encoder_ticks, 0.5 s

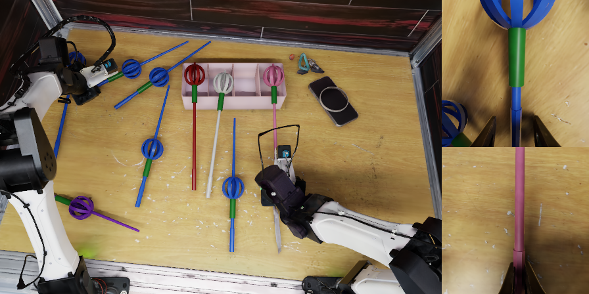R joints 42 84 29 -3 25 34, 270 -154 21, 64 1 -77, 1 -100 0, 11. L joints 9 133 102 -28 11 70, 556 362 22, 51 -12 -85, -79 -47 -40, 40. Camera 1 6 846, 40 -2 -92, 0 -100 2
2523,3006,2378,2012,2335,2440,11,2155,3565,3204,1724,2175,2841,40

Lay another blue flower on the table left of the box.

2523,3007,2378,2015,2334,2437,9,2150,3565,3202,1732,2170,2841,40
